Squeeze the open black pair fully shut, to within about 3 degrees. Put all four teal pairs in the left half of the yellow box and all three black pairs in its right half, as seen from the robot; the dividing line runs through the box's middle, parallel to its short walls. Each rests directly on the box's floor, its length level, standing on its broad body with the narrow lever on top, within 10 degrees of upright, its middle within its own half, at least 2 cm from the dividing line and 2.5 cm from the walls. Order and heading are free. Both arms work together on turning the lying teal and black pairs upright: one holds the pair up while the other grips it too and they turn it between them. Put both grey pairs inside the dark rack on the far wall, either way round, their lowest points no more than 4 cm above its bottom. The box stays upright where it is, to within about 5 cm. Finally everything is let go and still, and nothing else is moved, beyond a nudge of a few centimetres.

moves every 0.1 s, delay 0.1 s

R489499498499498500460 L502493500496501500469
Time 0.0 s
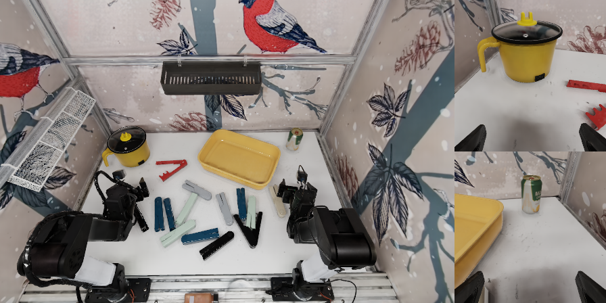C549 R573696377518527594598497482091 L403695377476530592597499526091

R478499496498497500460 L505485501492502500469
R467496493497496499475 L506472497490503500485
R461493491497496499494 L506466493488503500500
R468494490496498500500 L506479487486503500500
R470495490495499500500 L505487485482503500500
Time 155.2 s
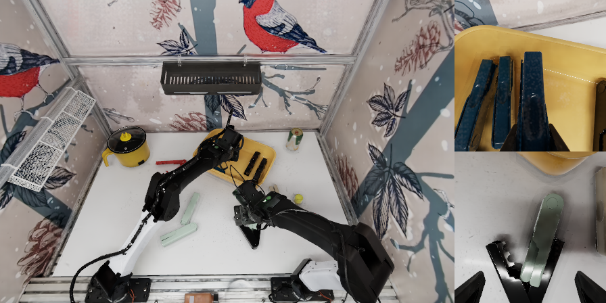C549 R526699343496592539599499514090 L506699421513571569598501480026

L505527503501503499490
R501506514499498500500 L504523503501502498490
R502512527497496499500 L505518505502502497490
R500512527497495500500 L506509506503502497490
R495513527499494501500 L505507506503501497490
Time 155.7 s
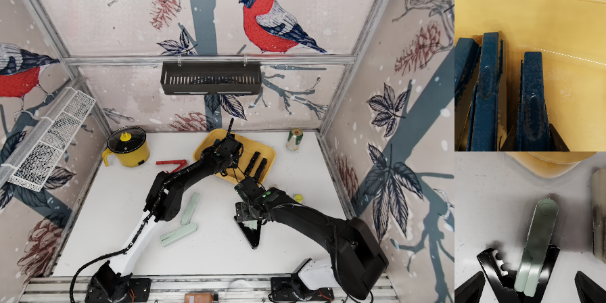C549 R528702348498594535599497511090 L506712420513573567598502478026

R493512527502493502500 L504507505503501498490
R492513523502494502500 L503506504
R494513518502495502500 L501505502
R493510510503496502500 L501504501
R493509506503496502500 L500504500
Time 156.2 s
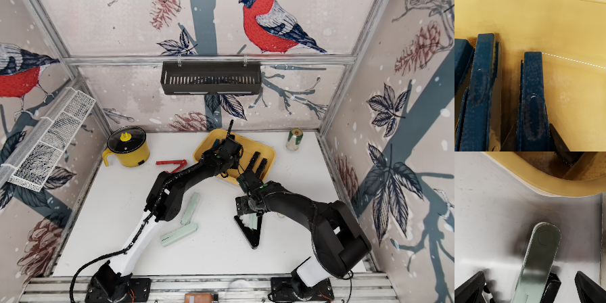C549 R528708355497594534599498514090 L507713421515571569598500478026

R495513503502497501500 L500504500499501501514
R498519499500497500500 L500504500499501501510
R497522496499497500500 L500502500499501500508
R495522495499496500500 L500498500
R491517496500496500500 L500486500
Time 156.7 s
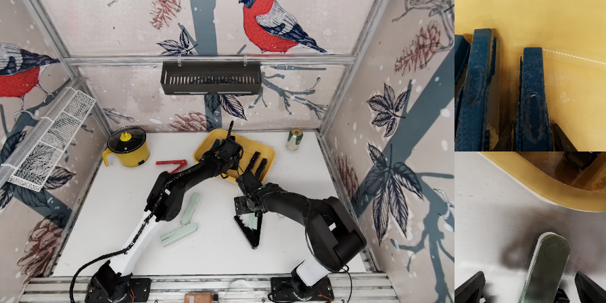C549 R527711357496593535599499514090 L507715421515571569598501478036

R490514497500497500500 L500477501
R490510494 L500464501
R491508493 L500452502
R495506489 L497447493
R498506487 L492448483500501500500
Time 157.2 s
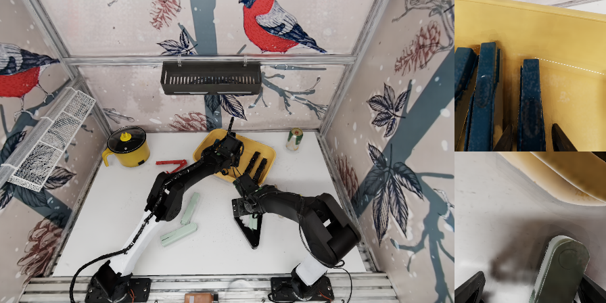C549 R524714357495593535599499516090 L507708422515571569597501478036

R500506486 L490456480
R502504482 L489444482496504496500
R503501477 L488434484492507492500
R503499480 L492444486493507493500
R504499477 L487444482490508491500
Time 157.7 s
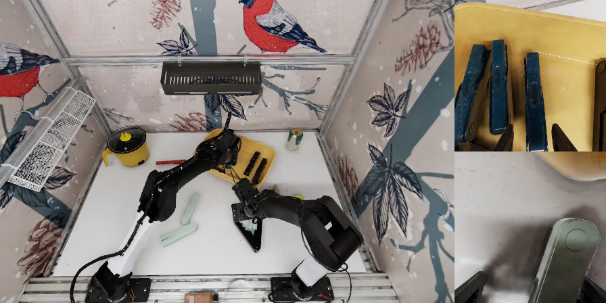C549 R524715351494594534599500517090 L504699416519577561596498473036

R506501474 L485445474487510490500
R508502467 L484447463483513489525
R508502465 L484446457482515488525
R509502468 L483452452481515487513
R510503469 L483463447480516487500
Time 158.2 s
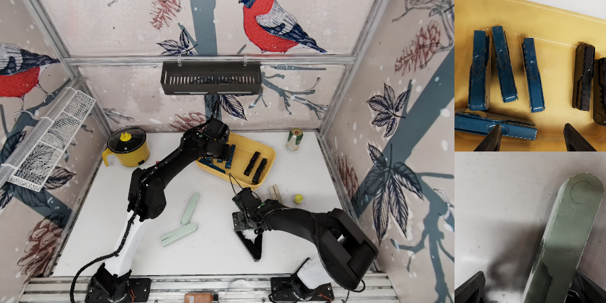C549 R524714343493593536598500518090 L498690408531585544593484466060

R510504473 L482477444479516488500
R510505476 L482487444478517488500
R509505483 L484492446479517488500
R509505489 L485493447479516487500
R508496495 L485493448480516486500
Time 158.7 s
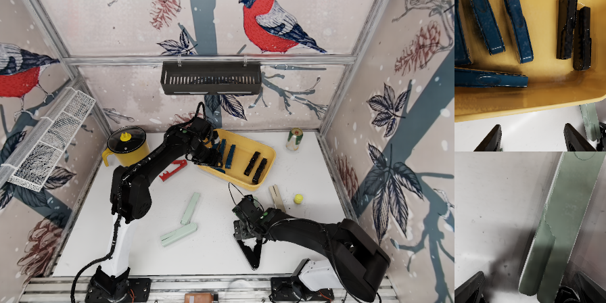C549 R525714336493593535598501517090 L490690391545588513583463459060

R507488497 L486492449481516485500
R506476499 L486490450481516485500
R503465503 L486488450481516485500
R504465489499500499500 L492482462487512487500
R508471472497500497500 L497479473492508490500
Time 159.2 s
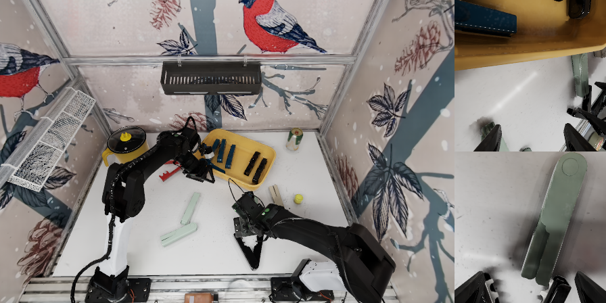C549 R525706336493593536599501517090 L483696376555582483571444458060

R513480462495500496500 L501478482496504493500
R513486455494500495500 L502478486498502494500
R514488455494502495500 L501479489498501495500
R514489456495503495500 L501479490498501496500
R515491458496503496500 L501479492500500496500
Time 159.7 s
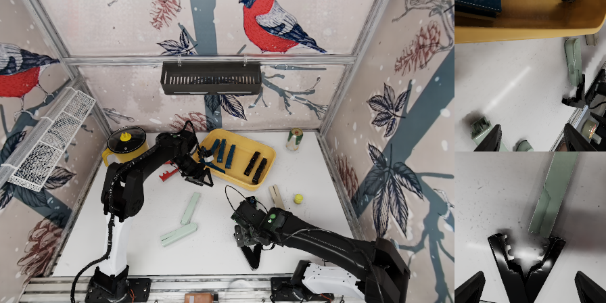C549 R526698323493595531598501519090 L483696372558578476566438458060

R516494463497504496500 L501483495
R515496469497504496500 L500490498
R514498476498505496500
R512498482499504497500 L499506500
R510501488500504498500 L499507500
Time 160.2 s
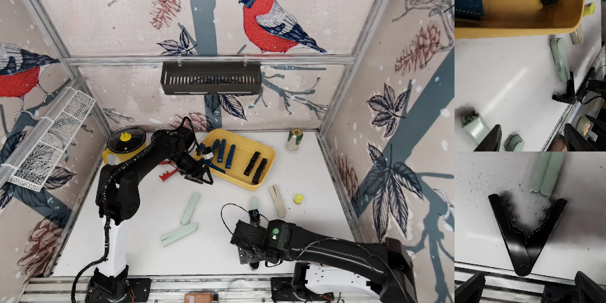C549 R528696310495597526598500518090 L483689371561576477564436456060

R508504492501503499500 L499507501
R507507493 L499507501
R508510493 L500506501
R509512494501500497500 L500506501
R508512495501500497500 L499505501
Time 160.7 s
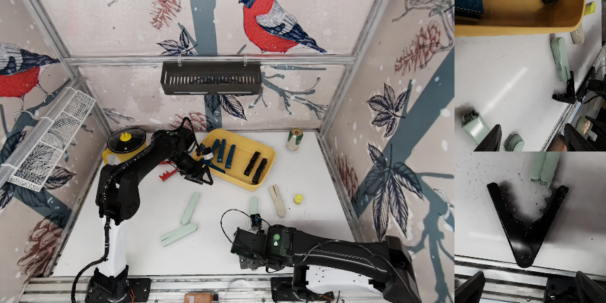C549 R528696306495597525599501516090 L483689370561576477564436457060

R507510496 L499505501
R507508497 L499505501
R506507498 L500504501
R506506499 L500503501
R506506499 L500501500
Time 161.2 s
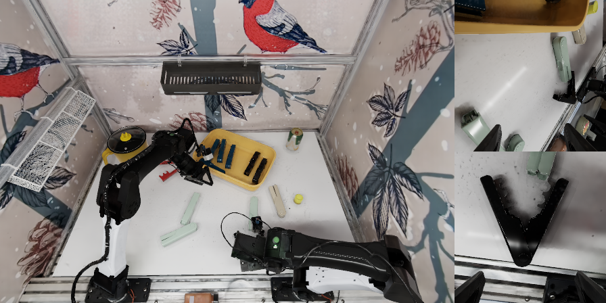C549 R529698305496597524599500515090 L483690370560576476564436458060

R507506500
R507506500501499497500
R506504500
R503501501
hold
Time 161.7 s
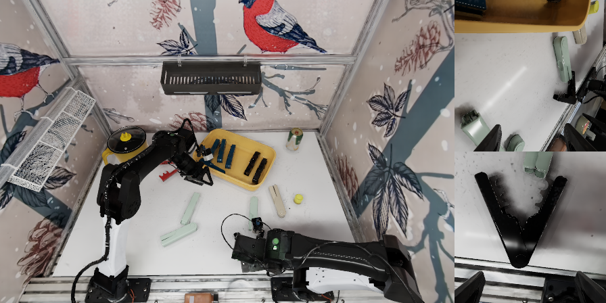C549 R530699305497597524599499515090 L483691370560576476564436458060

hold
hold
hold
R495507505500502500492
R490514510500504500492
R488521513500504500495
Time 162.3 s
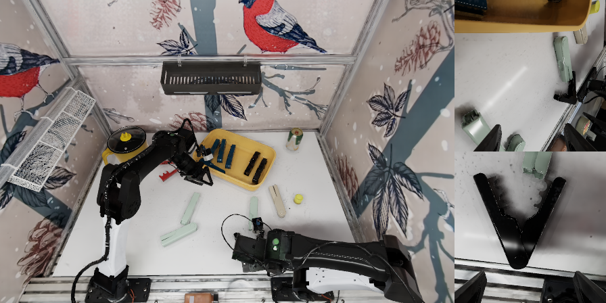C549 R530700305498597525599498515084 L483691370560576476565436458060

R486524514
R488525511
R489522508501499503500
R491521505501499503500
R492519504
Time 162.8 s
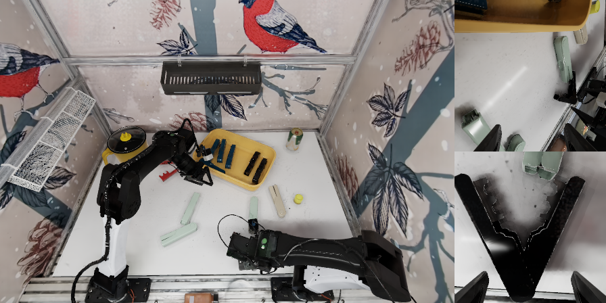C549 R528710308500597525599497512082 L483691370560576476565436458060

R493513504
R494510504501500502495
R495509504500500502495
R497507503500500501487
R498504503500500501489
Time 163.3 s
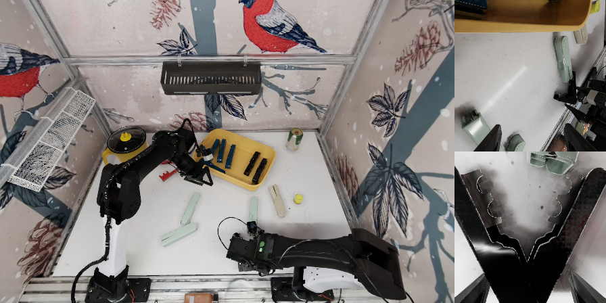C549 R527715308499597525599498513075 L483691370560576476565436458060

R497502502500500501486
R499502502500500500491
R499501500499500500491
R500501498499500499495
R501501496499500499493
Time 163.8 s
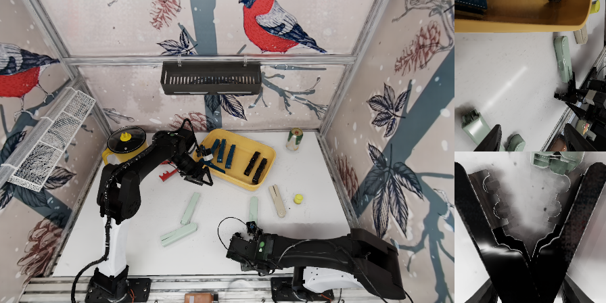C549 R526716309498597526599499513056 L483691370560576476565436458060

R501501494499500499495
R501501493499500499493
R502501492499501499495
R503501493499501499494
R504501493
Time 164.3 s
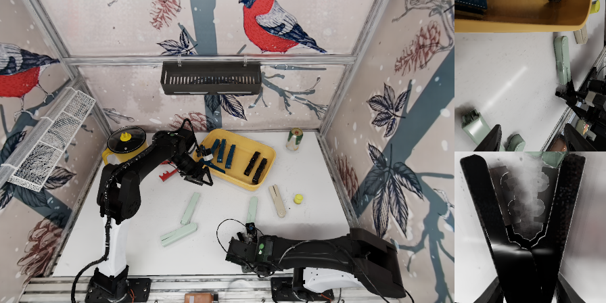C549 R525716307497597526599499514045 L483691370560576476565436458060

R504501494499502499493
R504501495499502499495
R504501496499502499492
R504501497499501499494
R504501497499501499490
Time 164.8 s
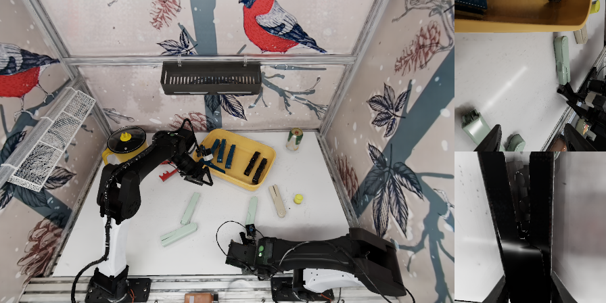C549 R526716306497596526599499514035 L483691370560576476565436458060

R504500497499501499493
R503500497499501499477
R503500498499501499477
R502500498499501500478
hold
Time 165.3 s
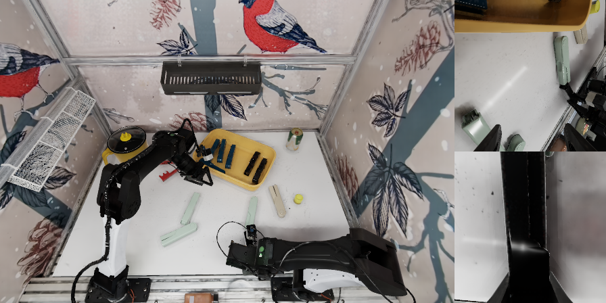C549 R526716306498597526599499513031 L483691370560576476565436458060

hold
hold
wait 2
R499492499
R499483499
R498470500
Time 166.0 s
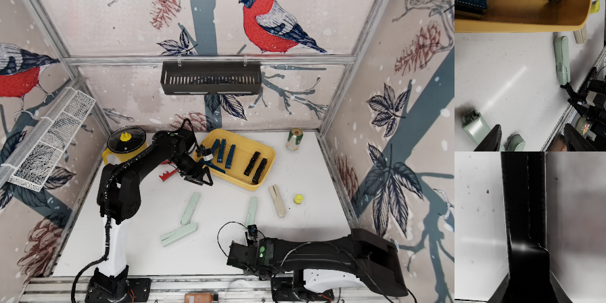C549 R528715305499597525599498512031 L483691370560576476565436458060

R494459502
R493460503503492502490
R497467502504485500490
R499473504505479499490
R495474508507475499490
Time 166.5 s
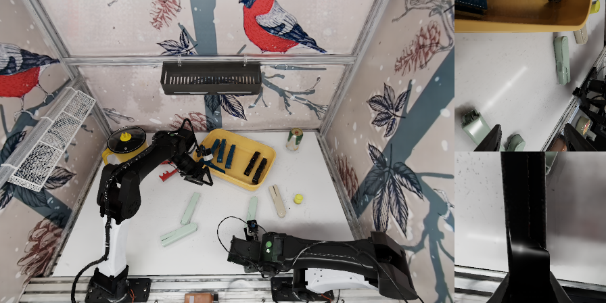C549 R526704305495597526598500518031 L483691370560576476565436458060

R489474511508473501490
R485474513508472502490
R482475515509471502490
R479476517509471503490
R476477517509470503490
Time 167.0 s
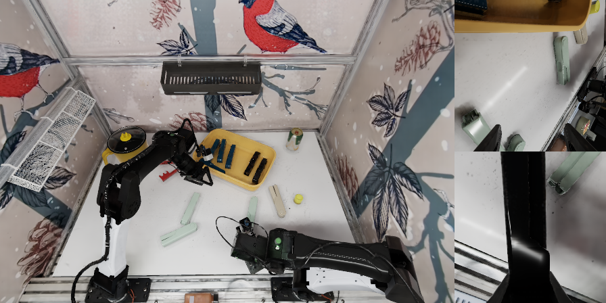C549 R525697307488595528588497547031 L483691370560576476565436458060

R473478517508470505490
R470478517508470506490
R468478517508469507490
R466478518509469507490
R465478518509469508490
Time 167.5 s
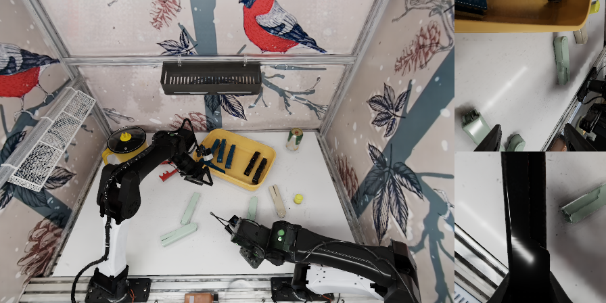C549 R521693311480594527568494573031 L483691370560576476565436458060

R465479519509469508490 L498496492497501498500
R464479519509469508490 L497493483495502497500
R464478519509469508490 L495487470492504493500
R464478518510469509490 L493482461489505490500
R469479516509476509490 L495484467490504490500
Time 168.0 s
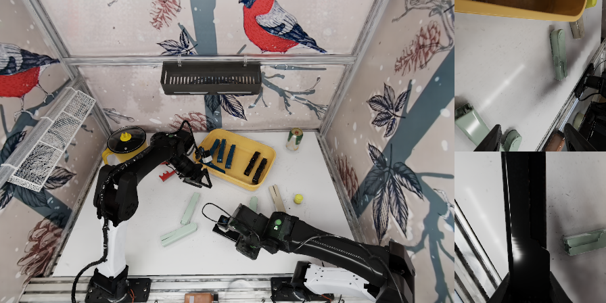C549 R514691316470593522541492591031 L482689365561574473563434459060

R471480515508477509490 L494482467489503489500
R471480515508478509490 L494482464488502487500
R471480516508479509490 L494481461487502487500
R471479516508479509490 L494477459487502486500
R471478516508478509490 L495474460487501484500
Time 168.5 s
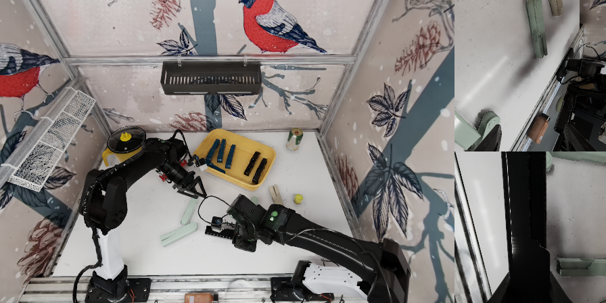C549 R509689319464592517518489598031 L479684351568563462553423466060

R472478516508479509490 L495475462487500485500
R473479516508479509490 L495476466487499485500
R474480515507481509490 L496478471488498486500
R476481514507482508490 L497481475489498488500
R477481513507484508490 L497483479490498489500
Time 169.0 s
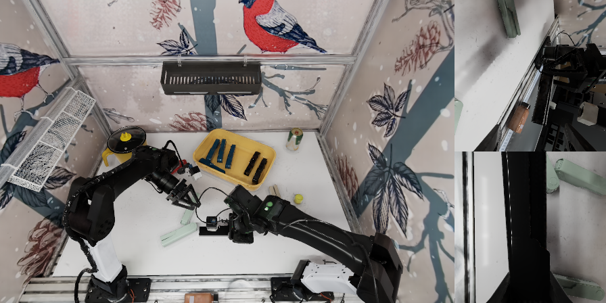C549 R504686322459590511498487599031 L476676338576548455541412475060

R480483511506487508490 L499486485492498491500
R481483511506488508490 L501489488493498493500
R482483511505489508490 L503492490493498494500
R481483512505489507490 L505493491494498495500
R482483512505489507490 L506494491494499495500
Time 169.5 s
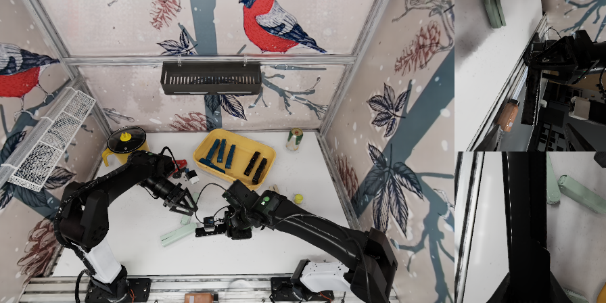C549 R501685324456589508485484597031 L475673332579540454535408480060

R483484511505489507490 L507495492495498496500
R485485510504489506490 L508496491495499496500
R486486509503491506490 L507496493495499496500
R487487508503493506490 L505496497495499497500
R489489506503495506490 L504497500495498497500
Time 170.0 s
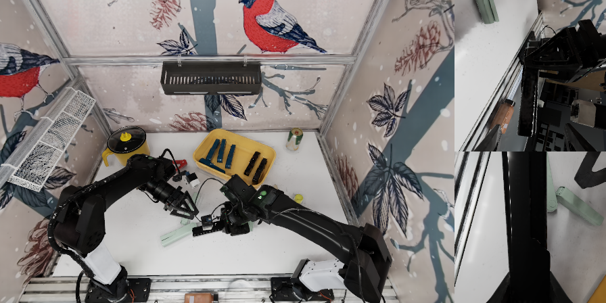C549 R499683325454588505476481595030 L477672329580537454533407482060

R490489506502496506490 L503498499496499498500
R490489506502497506490 L503498499496499498500
R490489507502498505490 L503498499496499498500
R491490506502498505490 L502498499496499498500
R492493505502499504490 L501499499497500499500
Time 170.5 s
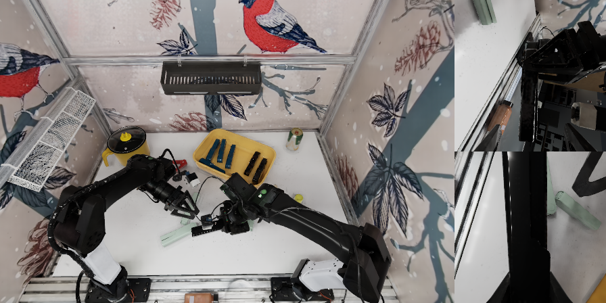C549 R498681326452587505473480594030 L477672329582535454531406484060

R495497503
R497498502
R499499502
L500502500
L501502501
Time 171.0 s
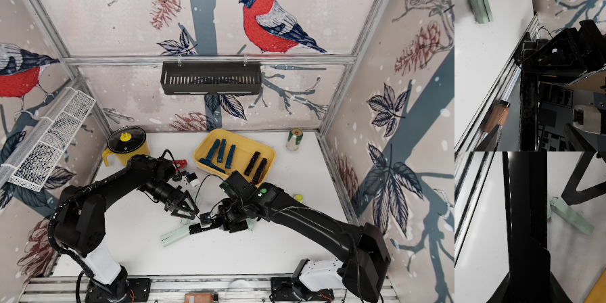C549 R496680327449586505473478594030 L477671329582533454530406486060

L501502501
hold
hold
hold
L513505496
L526510491
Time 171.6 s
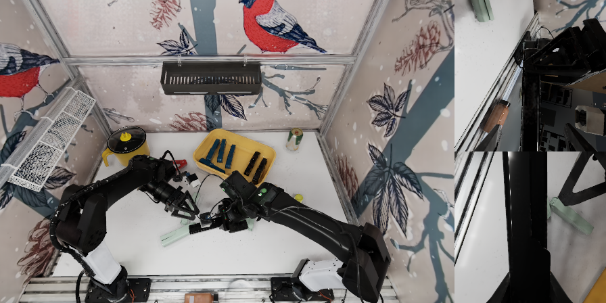C549 R496680327449586505473478594030 L478672329582533453531406486060

L525509491
L525506493502497499500
L526503498503496498500
L520502500503496498500
L516499502502497498500
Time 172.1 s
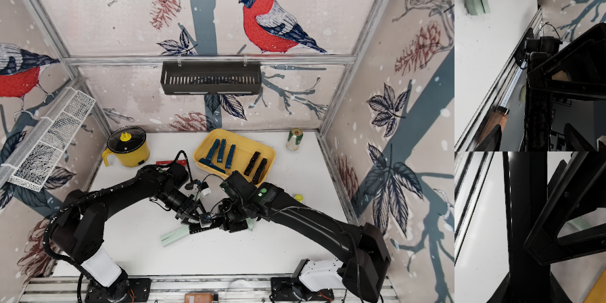C549 R496680327449586505473478594030 L488677322579534450533406488060

L508497506502496498500
L503495506503497498500
L501495503503498498483
L500495502503498498483
L499495502503498498479
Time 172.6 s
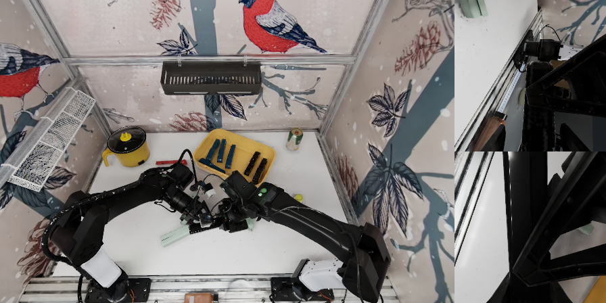C549 R496680327449586505473478594030 L490678323580534451533406489048

L499495502503498498488
L499496501503499498486
L500498501502500499491
L500500501500500499481
L500499501500500499482
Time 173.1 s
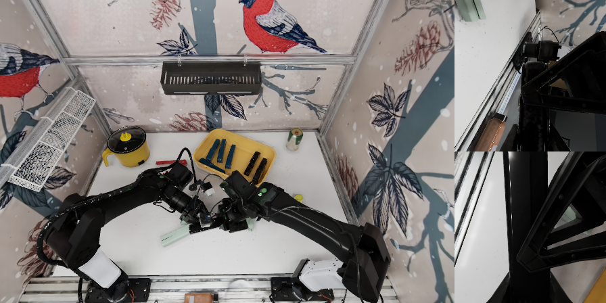C549 R496680327449586505473478594030 L490677323581534453532406487027

R499501499503500500490 L500499501503501500483
R499501498505501501490 L500500501506501501483
R499501499512503504490 L500500501512503504490
R500501500518505506490 L500500501518505506490
R500499501522506508490 L500499502522506508490
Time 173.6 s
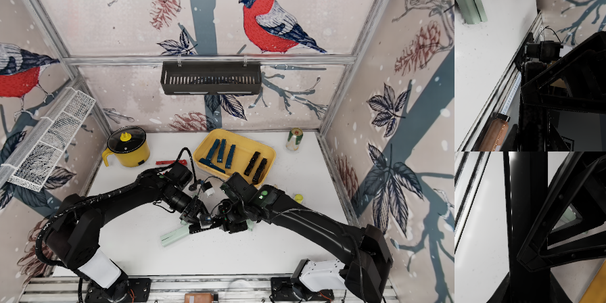C549 R496680327447584513476470592030 L490677323580539454533408479026

R500498502523507508490 L499498503524505509490
R498499503524507508490 L498499503525505509490
R498500504524507508490 L497500504525505510490
R499500505524507508490 L498500506525505510490
R500500505524507508490 L498500507525505510490
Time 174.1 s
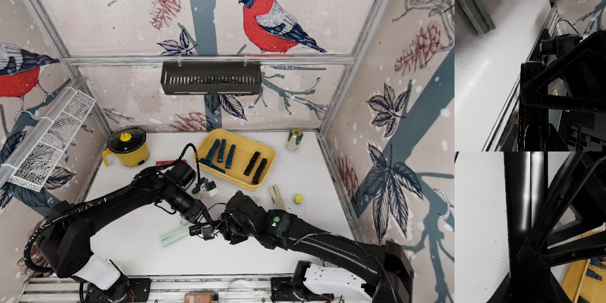C549 R496680327441572537485445582030 L490677322572556460538419454026

R500499505525507508490 L498499507526505510490
R499498504525507508490 L498499507526505510490
R500498505525507508490 L498498507527506509490
R501497505526508508490 L499497508527506509490
R501496505527508508490 L499497508528506509490
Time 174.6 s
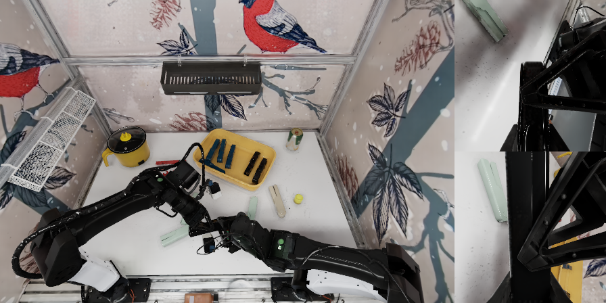C549 R496680327438552559498424565030 L489678322563573473541440432026

R502495504527507508490 L500495508528506508490
R502494504525507506490 L500495509526506507490
R503494505523507505490 L501494509524506506490
R504494504517505503523 L502494509518504504490
R505495503511504501523 L503494508513503502490
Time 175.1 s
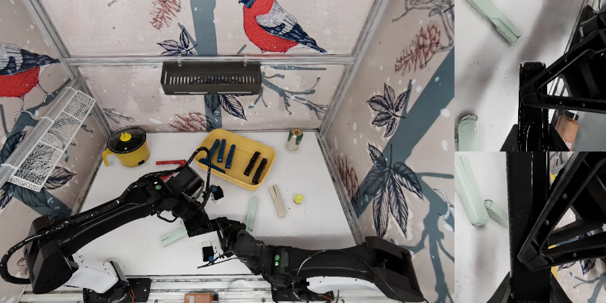C549 R495680327438528573509410542032 L488679322553584490540464416026

R505495502507503501518 L504494507509502501490
R504495501504502502500 L503493510507500500490
R507497497503502502500 L503493509507500500490
R509499493 L503493509506500500490
R514497487 L499495515505500500490
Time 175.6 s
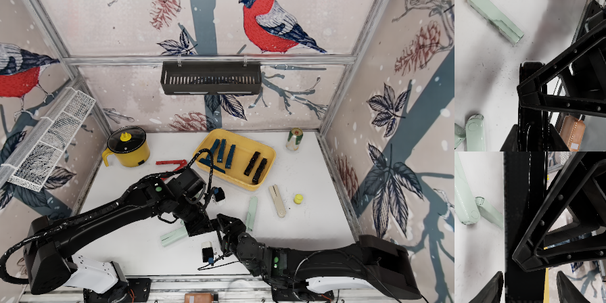C549 R495679327439523576509407535052 L489678323552585493539469413026

R517495484 L494499521504499500490
R521493485497505501500 L497502532503496501490
R524493488493509501500 L501504541503494502490
R519498495493509499500 L504505532502495502490
R515493507492512501500 L506505533502495502490
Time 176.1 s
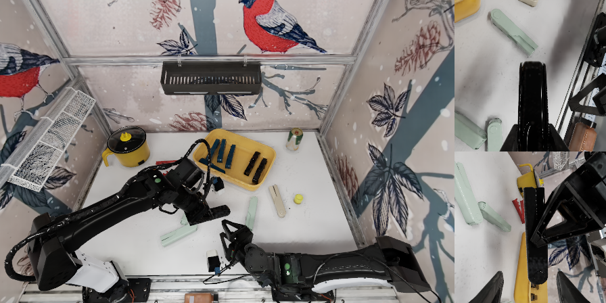C549 R499674320438520576513408536052 L489676333553585501542475413026

R513492516490514502500 L507504536503494502490
R512487520488514504500 L510502544504492502490
R512486522487515506508 L511503547504490503490
R512490522487514506508 L512504547504490503490
R510495520486512505500 L512504546504489502490
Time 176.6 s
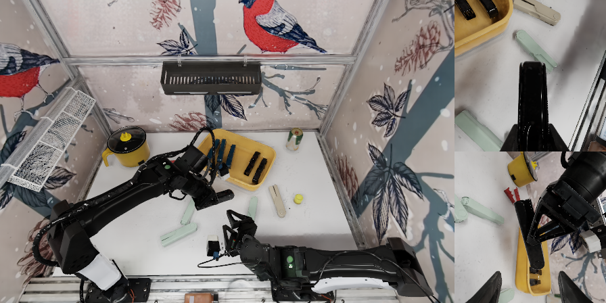C549 R502667326449526582524413543057 L493674347552585509548480415026

R511496520486511506500 L513505546504487502490
R512497519486510507500 L514505547504486502490
R513497518486510507500 L515505547505486502490
R514499517486510507500 L516507547505485501490
R515501517485510508500 L517509547505485501490
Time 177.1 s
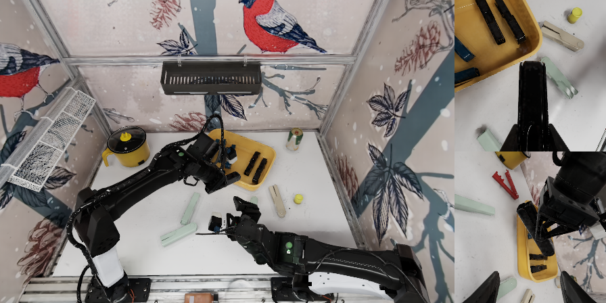C549 R507664336460535585537422550059 L500673363549584522558488420026

R516503515485509508500 L517510545505485501490
R518504513485509508500 L518513546505484501490
R518505511486509508500 L517517545505484500490
R519506510486509508500 L517518545505484500490
R520508509486510508500 L516523546505484500490
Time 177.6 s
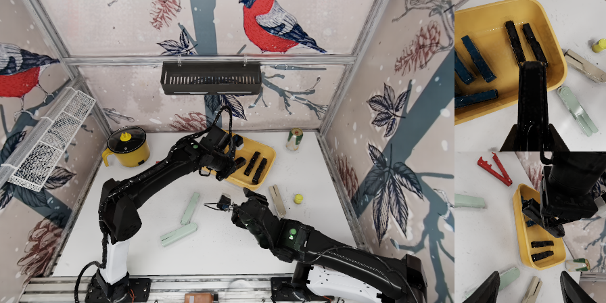C549 R514664343469546584551433555059 L508674379545582536570494429026

R521509507486510508500 L515525546506484499490
R520509506486509508500 L514527544506484499490
R522510504486510508500 L511530544506484499490
R522509503486510509500 L509531546506484499490
R521509501486510509500 L507531544505485499490
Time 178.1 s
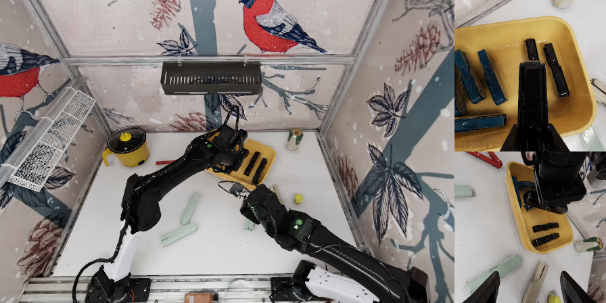C549 R524668348478556580564446555059 L514681394538578549580498440026

R522510500486510509500 L505531539504487499490
R521510498486510509500 L503530533504489499490
R520509497487509508500 L500527528503491499490
R513506496490506507500 L498522523502492499490
R510504496491505506500 L498520520502494499490
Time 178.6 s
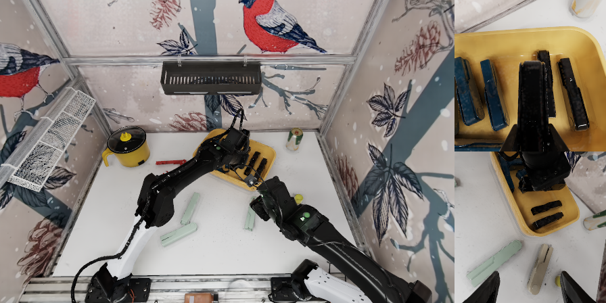C549 R533671349484566573575460552059 L518690404534576556585500448026

R509504497492504506500 L498520517501495499490
R510503498493505505500 L499521515501495500490
R509503498494505505500 L499523514500496500490
R507502497494504504500 L498523513500496500490
R508501498494504504500 L498523513499496500490
